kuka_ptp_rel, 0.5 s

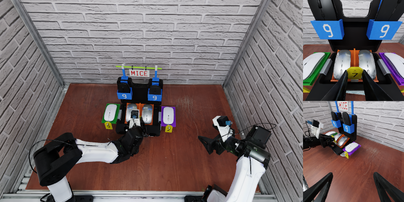R joints -37 51 48 -57 -62 -57, 235 -294 242, 72 56 -41, 61 -79 -1, 92. L joints -55 102 48 33 -50 -16, 356 18 152, 97 -6 -24, -5 -100 1, 35. Camera -119 -43 881, 63 -1 -77, 0 -100 2

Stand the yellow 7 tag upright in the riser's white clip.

R: GRIP(92.2)
L: PTP_REL {A1 0.00, A2 0.01, A3 -0.12, A4 0.01, A5 0.02, A6 0.00}
L: GRIP(30.3)
